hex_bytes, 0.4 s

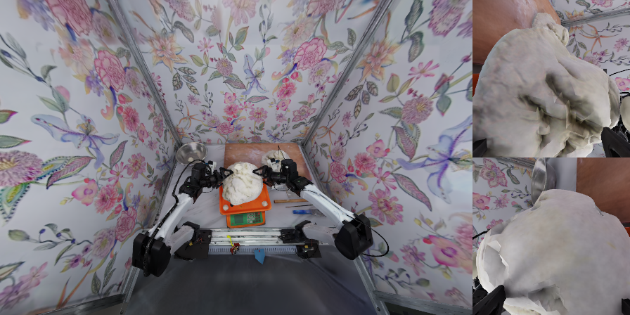R 124 664 403, -84 41 35, 45 89 2, 93. L -51 657 392, 81 38 45, 42 -91 1, 93. Camera 893, 0 78 63, 100 0 0

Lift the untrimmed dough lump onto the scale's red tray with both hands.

6DD8B878277F80B86F0006C87037B98C07FA750002
